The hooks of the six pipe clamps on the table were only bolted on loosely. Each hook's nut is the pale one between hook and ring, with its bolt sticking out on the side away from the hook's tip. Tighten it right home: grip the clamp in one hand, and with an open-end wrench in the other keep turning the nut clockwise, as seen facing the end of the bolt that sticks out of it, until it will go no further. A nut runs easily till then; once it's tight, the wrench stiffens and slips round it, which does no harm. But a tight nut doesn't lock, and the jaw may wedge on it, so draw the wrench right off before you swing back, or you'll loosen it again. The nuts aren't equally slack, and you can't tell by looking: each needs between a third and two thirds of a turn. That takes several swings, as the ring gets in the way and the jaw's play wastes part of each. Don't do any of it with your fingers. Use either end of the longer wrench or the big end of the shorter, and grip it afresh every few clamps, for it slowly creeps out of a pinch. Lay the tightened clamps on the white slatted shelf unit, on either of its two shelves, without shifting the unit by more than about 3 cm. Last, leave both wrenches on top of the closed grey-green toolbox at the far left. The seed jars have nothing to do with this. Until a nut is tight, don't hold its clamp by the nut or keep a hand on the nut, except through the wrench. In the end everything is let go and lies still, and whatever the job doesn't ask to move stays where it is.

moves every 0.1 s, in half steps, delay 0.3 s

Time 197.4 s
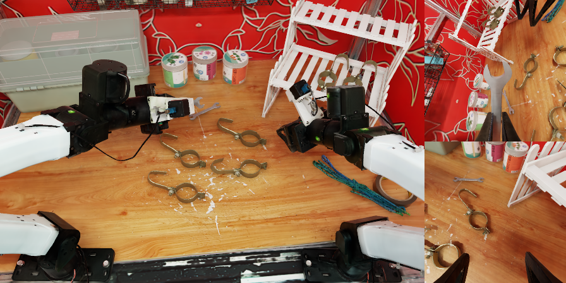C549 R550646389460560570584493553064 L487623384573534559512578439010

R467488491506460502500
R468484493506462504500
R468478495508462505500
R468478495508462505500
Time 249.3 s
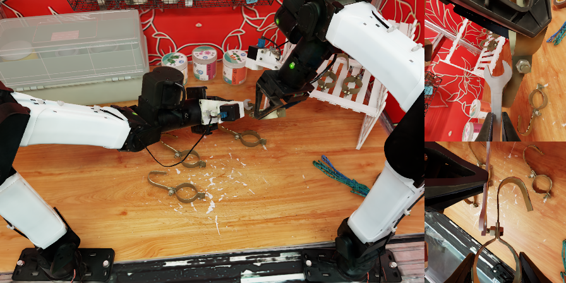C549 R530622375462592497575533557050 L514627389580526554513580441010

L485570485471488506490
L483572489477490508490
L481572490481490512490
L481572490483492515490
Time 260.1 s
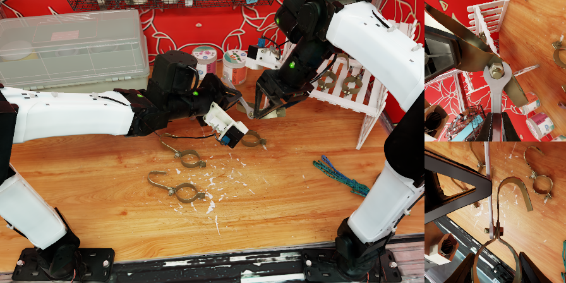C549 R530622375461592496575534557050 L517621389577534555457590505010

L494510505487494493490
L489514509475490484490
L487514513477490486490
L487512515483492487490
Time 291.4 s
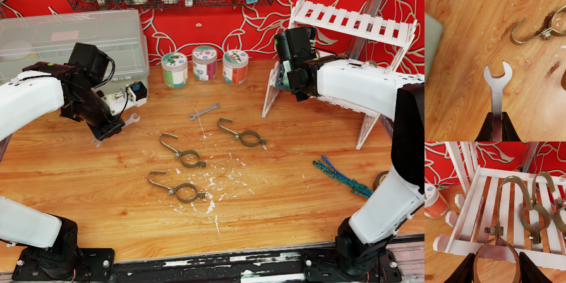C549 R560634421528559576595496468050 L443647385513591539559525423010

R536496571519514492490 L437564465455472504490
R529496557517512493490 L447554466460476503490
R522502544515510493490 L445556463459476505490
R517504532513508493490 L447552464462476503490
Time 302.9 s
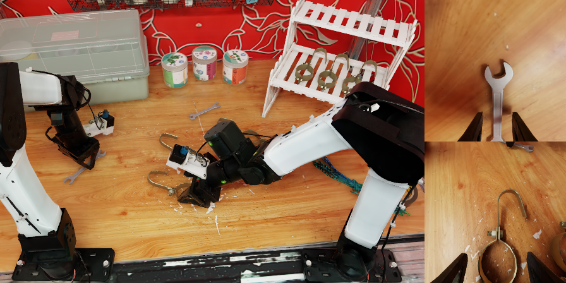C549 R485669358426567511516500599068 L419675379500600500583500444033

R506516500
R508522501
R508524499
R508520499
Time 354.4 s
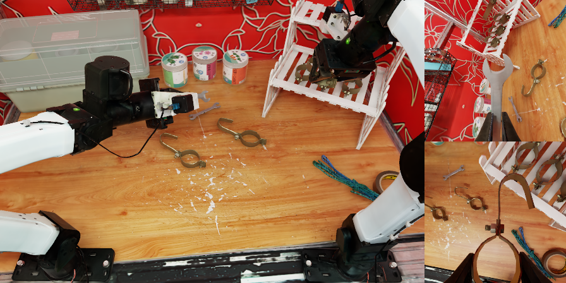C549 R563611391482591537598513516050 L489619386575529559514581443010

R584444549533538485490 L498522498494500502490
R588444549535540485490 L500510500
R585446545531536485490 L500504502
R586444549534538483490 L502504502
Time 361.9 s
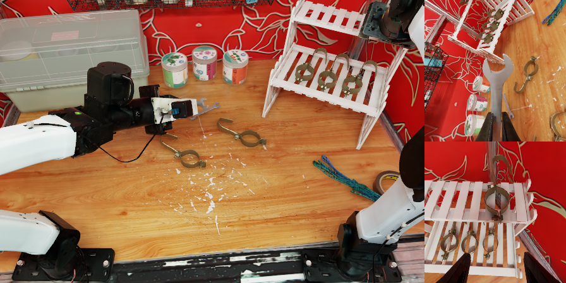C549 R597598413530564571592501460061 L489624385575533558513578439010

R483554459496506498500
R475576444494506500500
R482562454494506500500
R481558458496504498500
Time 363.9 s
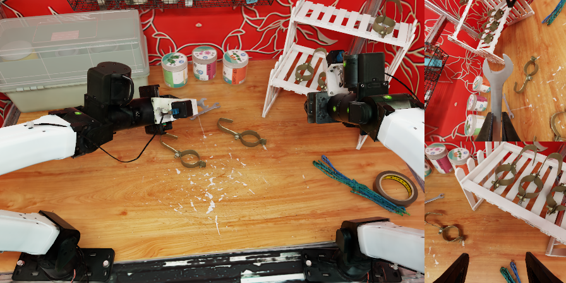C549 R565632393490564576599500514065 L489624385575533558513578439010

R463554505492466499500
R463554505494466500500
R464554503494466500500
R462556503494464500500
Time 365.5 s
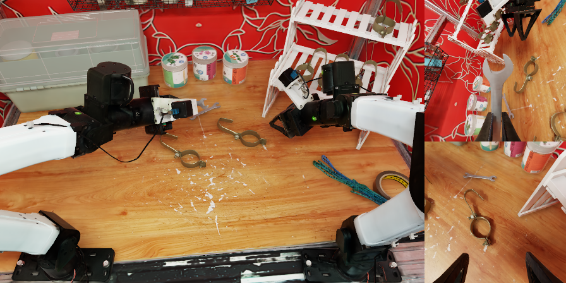C549 R545650400448567553571500571066 L489624385575533558513578439010

R451536490498458504500
R448542492496460504500
R461540487494468503500
R465540481492472501500
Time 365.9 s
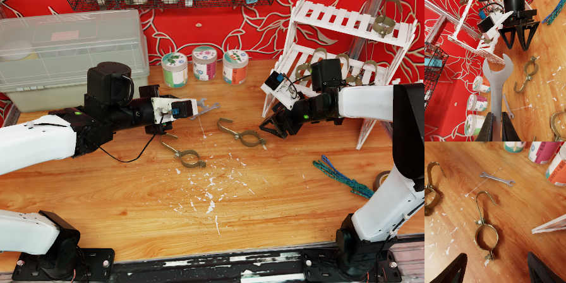C549 R538654403437566542554498584069 L489624385575533558513578439010

R469536481490476501500
R469536483488476503500
R472540478486478503500
R474542476486478503500
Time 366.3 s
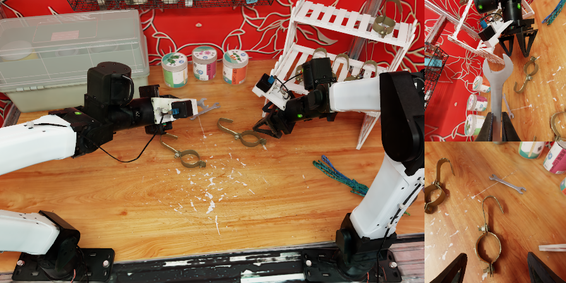C549 R533656405432565535543496590069 L489624385575533558513578439010

R478538472486482501500
R480538474484484501500
R480538474484484501500
R480538474484486503500
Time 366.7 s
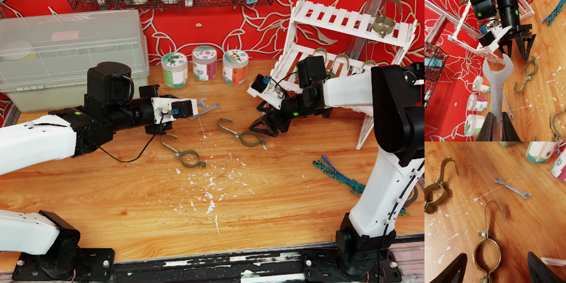C549 R531658406430565530536495593069 L489624385575533558513578439010

R484538473484488503500
R488536471484490503500
R490534471484492503500
R490534471484492503500
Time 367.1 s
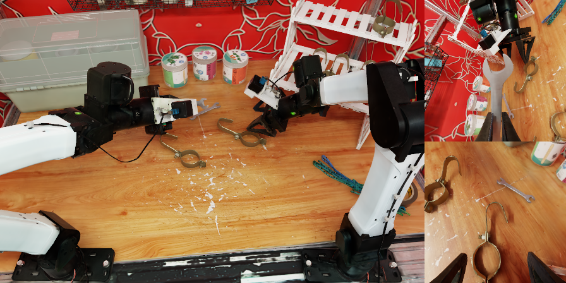C549 R529659407429565528532494595069 L489624385575533558513578439010

R490532473482492503500
R492530475484494501500
R493518481490496501500
R497504490
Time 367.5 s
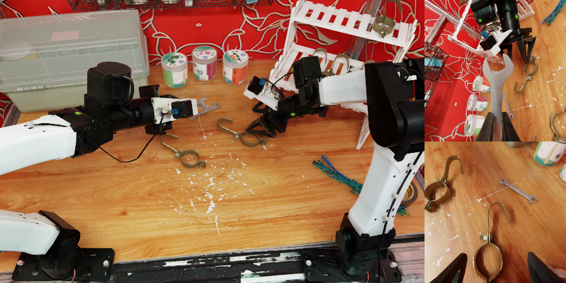C549 R528660406428565525530496595069 L489624385575533558513578439010

R498500496
hold
hold
hold
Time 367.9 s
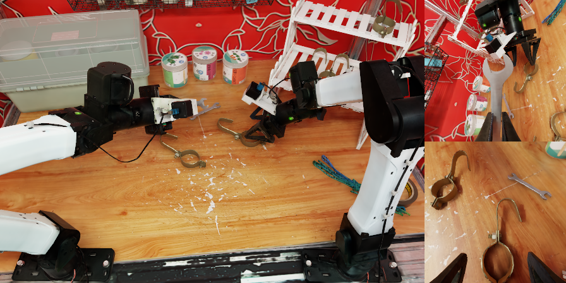C549 R527663403427566520528501596069 L489624385575533558513578439010

hold
hold
hold
hold
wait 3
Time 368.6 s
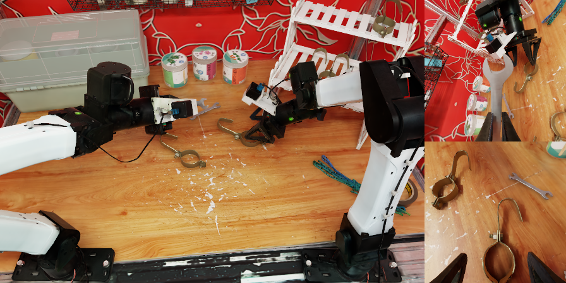C549 R527663403427566520527501596069 L489624385575533558513578439010

R502504502
R502510502
R504524504500498500500
R503536506
R503534506
R504536504
R504530504
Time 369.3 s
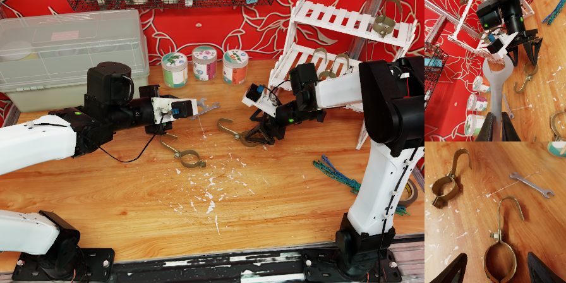C549 R527664403427566520527501596069 L489624385575533558513578439010

R503530506
R504524504
R504520504
R503520506
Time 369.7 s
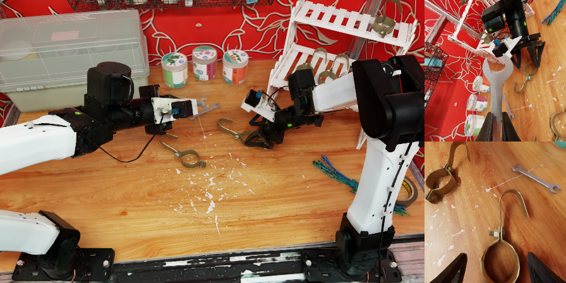C549 R527669403427566519526502596069 L489624385575533558513578439010

R504524504
R504524502
R504522502
R502518504
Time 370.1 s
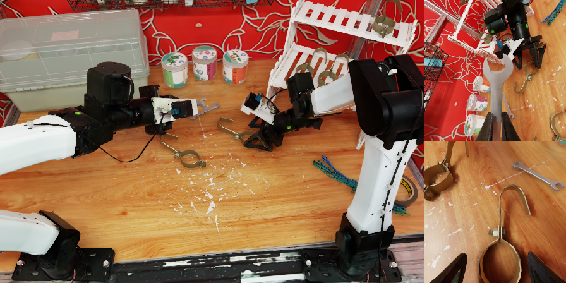C549 R527671403427566519526501597069 L489624385575533558513578439010

R504516504
R504514502
R504510500
R504510500
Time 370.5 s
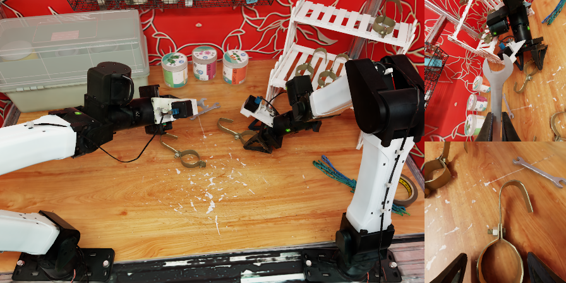C549 R527673403427566519526501597069 L489624385575533558513578439010

R504510500
R504508500
R504506500
hold
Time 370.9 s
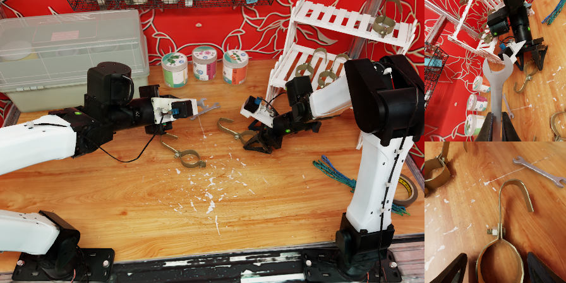C549 R527674403427566519526501597069 L489624385575533558513578439010

hold
hold
hold
R500500500500500500460
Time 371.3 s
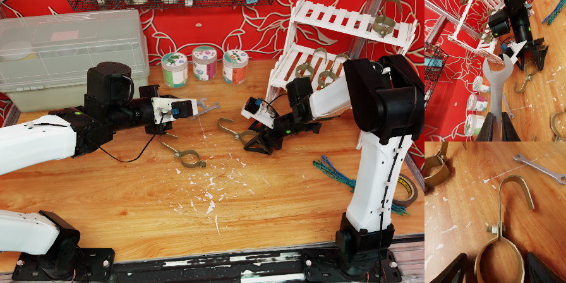C549 R528675403427566519526501597069 L489624385575533558513578439010

R500500500500500500460
R500500500500500500460
R500500500500500498460
R500500500500500498460
R500500500500500500460
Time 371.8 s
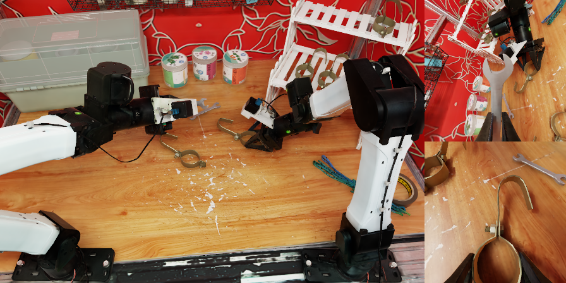C549 R528675403427566519526501597050 L489624385575533558513578439010

R500494500
R500486500
R500464496496502498490
R501442492494502496490
R501414484491508493490
R501390488491512491490
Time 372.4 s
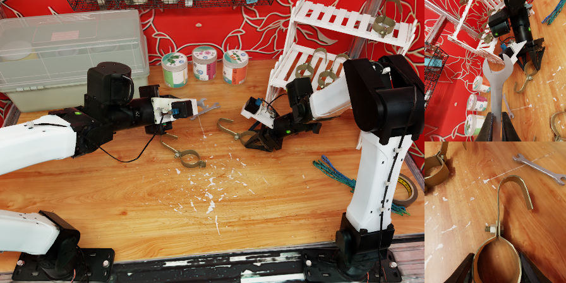C549 R528675403427566519526501597050 L489624385575533558513578439010

R501390492493514491490
R497394484487516489490
R501406468479520486490
R503416464477522486490
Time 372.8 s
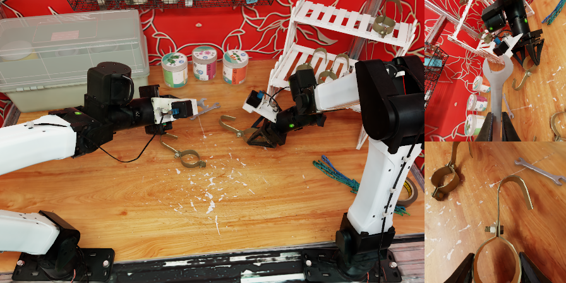C549 R529666400429569517529507596050 L489624385575533558513578439010

R505410458473526484490
R506406456471528482490
R505426464477524484490
R508426456475526482490 L508506497
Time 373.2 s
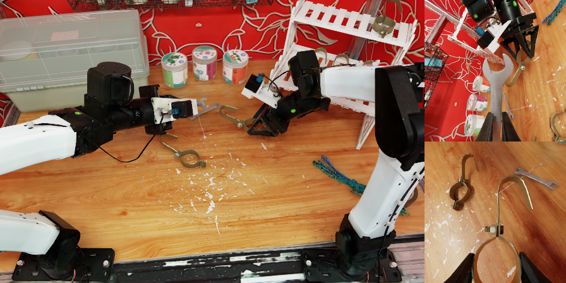C549 R528654396434574515536514592050 L489624385575533558513578439010

R512430449470530479490 L516512495496500500490
R511416445468532477490 L535526489492498499490
R511408441468534477490 L553538484490498497490
R515410437468534475490 L563544487489496493490
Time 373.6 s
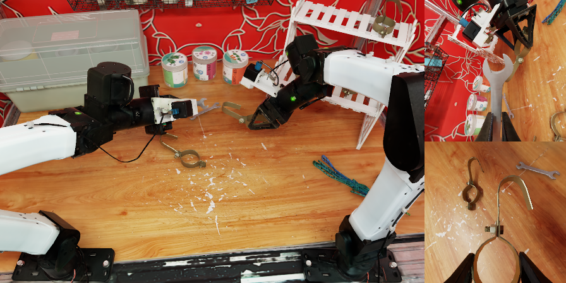C549 R528645391441580510547523585050 L489624385575533558513578439010

R517422437468534477490 L558540497489492491490
R519436443474528480490 L546522508491488489490
R518448449477526482490 L537506515495488488490
R518452457481522482490 L533496519497488486490
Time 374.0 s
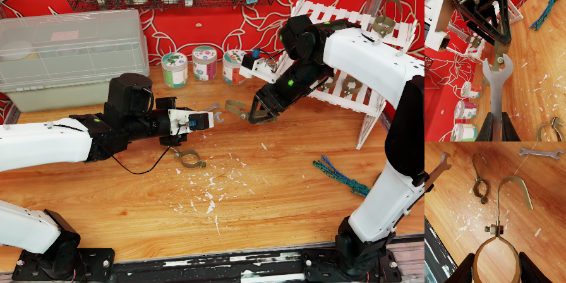C549 R528634384450587504560531574050 L498632381576538553509574434010

R515454465485518485490 L532492521497490486490
R512462473489514489490 L529486518499492488490
R510474479493510489490 L526478520501494486490
R507482483493508489490 L524470520503494486490
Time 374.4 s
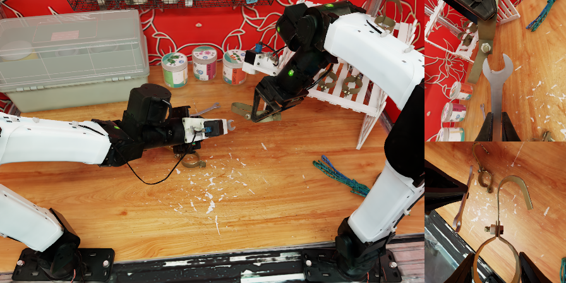C549 R529628378456590498569535563050 L503638381575540553512571430010

R505482486497506492490 L526470520501494486490
R505478490499506492490 L527472518501494488490
R505480492500506494490 L523474516503496488490
R504482496502504494490 L519476516503496490490
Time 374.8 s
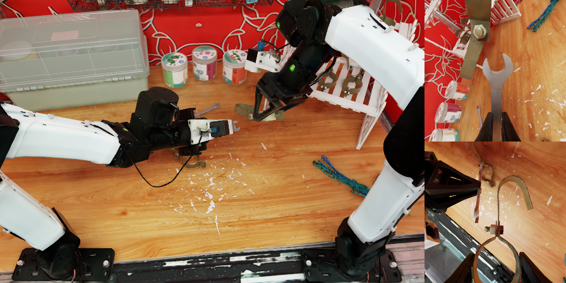C549 R530624375459591494574537557050 L506640382574540554515568428010

R504486498504502496490 L519476516503496490490
R504486498504502496490 L517476513503496490490
R504486500506502497490 L515474513503498490490
R502486500506502497490 L513472511503498490490
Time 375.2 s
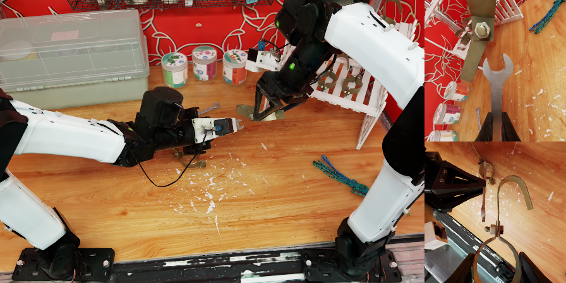C549 R530623374460592493575537555050 L508641383574540554517567428010

R502486500506500497490 L513472511503498490490
R502488500 L511474511503498492490
R502492498 L511474511503498492490
R502496498 L509478509505498492490
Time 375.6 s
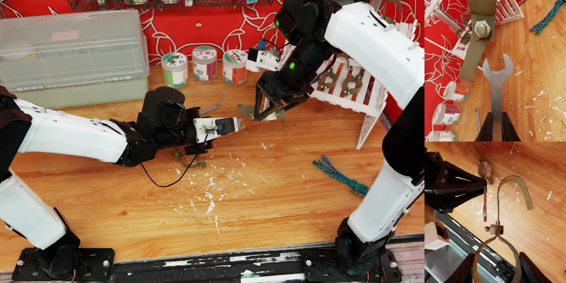C549 R530623374461592494576536555050 L509641384574540555517567428010

R502496498 L506486504
R500496498 L502496502
R500496498
R500496498
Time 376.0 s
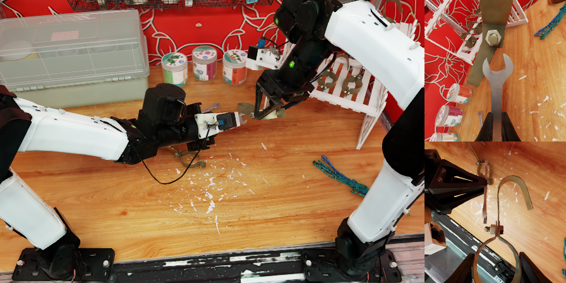C549 R530622374463593495576534555050 L510638385575536556520567429010

hold
hold
hold
hold
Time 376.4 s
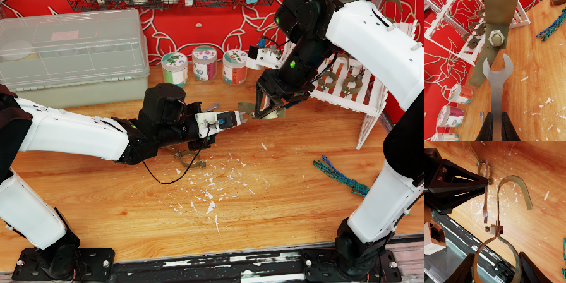C549 R531622374462593495576534555050 L510637385575535556521568429010

L502506496494500498490
L504508494491500493490
L509514489481496486490
L513516483476494480490
L511516483477496482490
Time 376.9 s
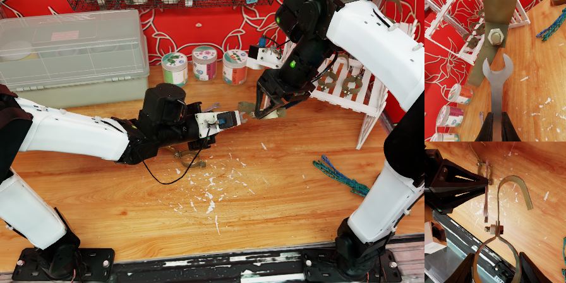C549 R531622374462592496576534555050 L510637385575535556521567429010

L505520484477494484490
L501522486477492486490
L503524482477492486490
L501524484481494488490
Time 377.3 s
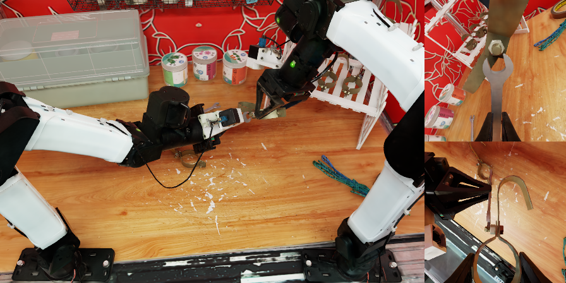C549 R531622374462592496576534555050 L513638384577534555529558424010

L501522488481494488490
L501522488481494488490
L501520490485496491490
L499518492488496495490
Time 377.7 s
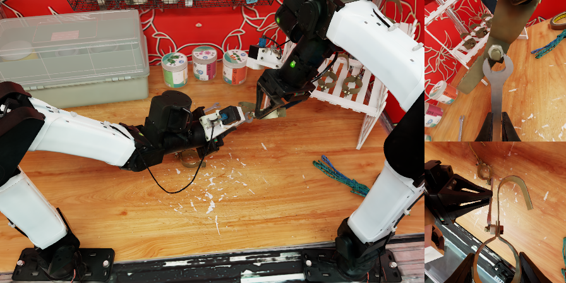C549 R531622374462593496576533555050 L515639382578533554535549420010

L496518496492498499490
R496500498 L494516496
R496500498 L494516496
L494516496
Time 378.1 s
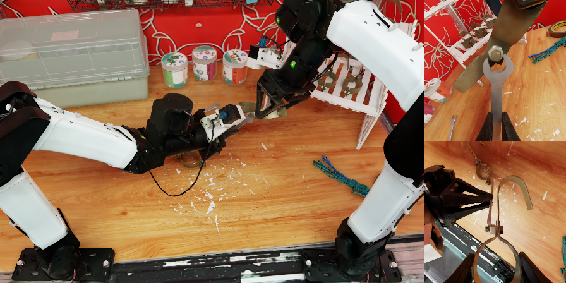C549 R531622374463593496577533555050 L516639381579532553539542418010

R496500498 L492516497
L492516497
L494516498
L494514498
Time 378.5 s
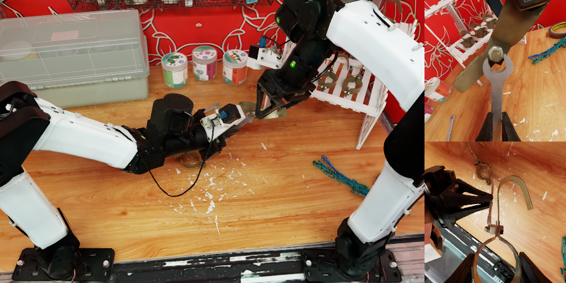C549 R531622374463593496577533555050 L516639381579532553539541417010

L496512498
L496510498
L498508498
R506502502 L498502500
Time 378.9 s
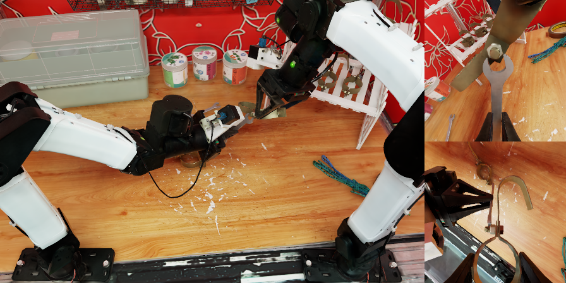C549 R531622374462593496576534555050 L516640381579532553539541417010

R508504505
R506502504
R506502504
R506502504
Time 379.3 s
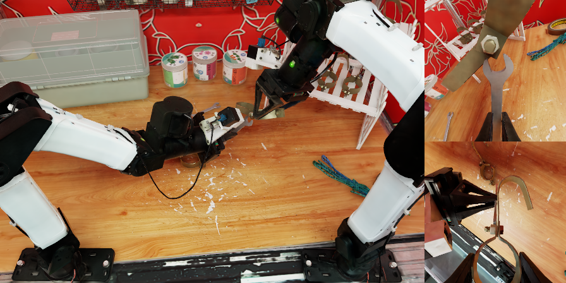C549 R530621374461592495575535555050 L515641380578534553539540417010

R506502504 L498498500
R506502502 L496496500
R506502502 L494494500
R504502502 L496492500
L498488500504502498490
L498486502
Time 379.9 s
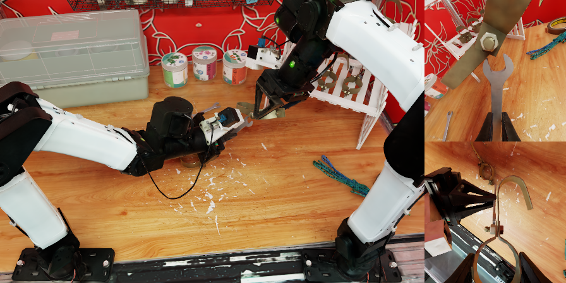C549 R530622374462592495576535555050 L515642380578534552538540417010

L500486502
L500486502
L500486502
L500486502
L500486502
L500486502
L500486502
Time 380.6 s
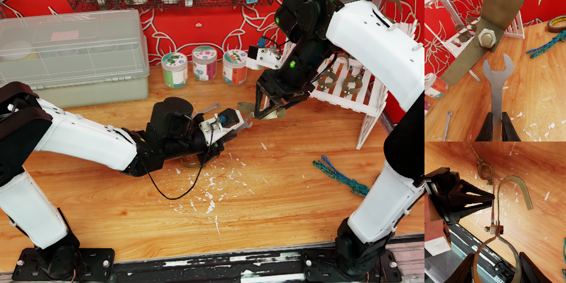C549 R530622374462592495576534555050 L515642380578535552538540417010

L502488500
L502492500
L502494500
L502496500
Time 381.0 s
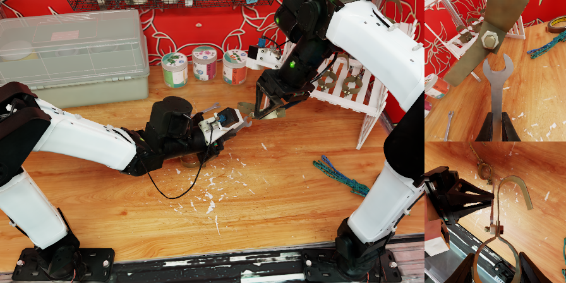C549 R530622374462592495576534555050 L515642380578534553538541417010

hold
hold
hold
hold
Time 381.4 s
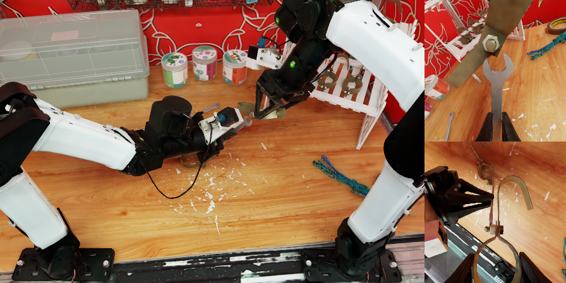C549 R530622374462592495576534555050 L515641380578533552538541417010

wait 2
L502496500502500502490
L506492502
L506490502
L508488503
L508486503496498498490
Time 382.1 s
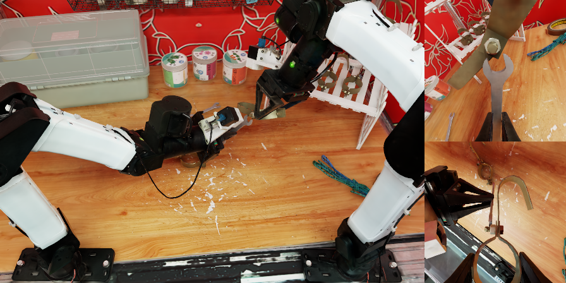C549 R530622374462592495576534555050 L515641380579533553538541417010

L508486503492496495490
L506488502489494493490
L506490502485492491490
L506492502494496498490
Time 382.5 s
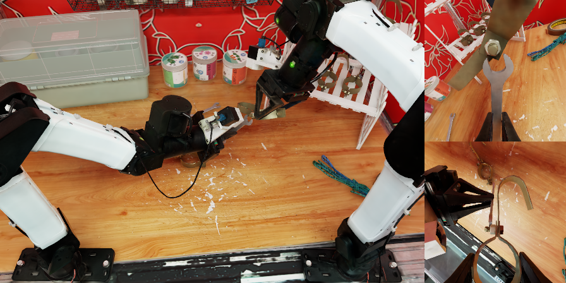C549 R530622374462592495576534555050 L515640380579533553538541417010

L506490502506502504490
L506490504515504511490
L506490504521506516490
L506490502509502507490
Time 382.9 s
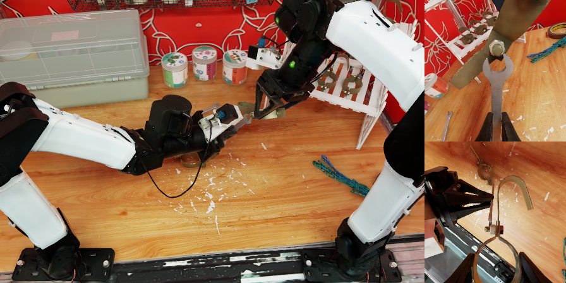C549 R530622374462592496576534555050 L515640380579533552540537416010

L506488504498498498490
L506490504487494493490
L506490502481492488490
L508488503490496495490
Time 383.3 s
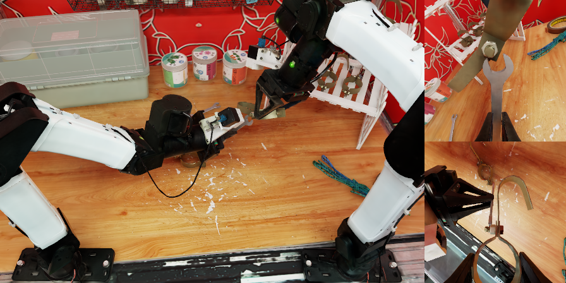C549 R530622374462592496576534555050 L515640380579533552536544418010

L508486501502500502490
L508486501
L508486503
L506488504
